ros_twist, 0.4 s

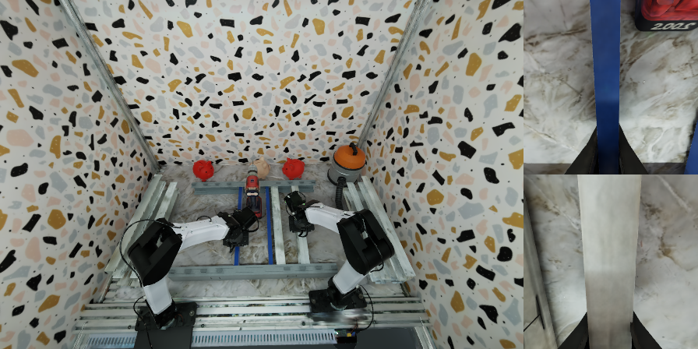R 289 -227 32, 26 -11 -96, -9 -99 9, 33. L 252 53 30, 25 -1 -97, -6 -100 0, 16. Camera -144 -22 891, 67 -5 -74, -9 -100 -1

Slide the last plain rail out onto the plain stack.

right_twist: {linear: {x: 0.043, y: -0.122, z: 0.026}, angular: {x: 0.09, y: -0.18, z: 0.08}}
right_gripper: {position: 0.000}
left_twist: {linear: {x: 0.019, y: -0.041, z: 0.018}, angular: {x: -0.17, y: -0.09, z: -0.03}}
left_gripper: {position: 0.000}
